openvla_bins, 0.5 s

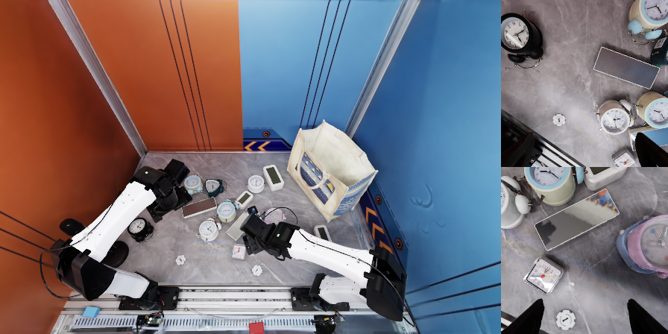R 30 265 789, -19 24 95, 91 -32 26, 83. L -288 155 773, -16 47 87, 77 -49 41, 94. Camera 901, 0 -65 -76

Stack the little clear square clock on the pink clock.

97 156 124 127 155 164 223 128 128 128 128 128 128 255
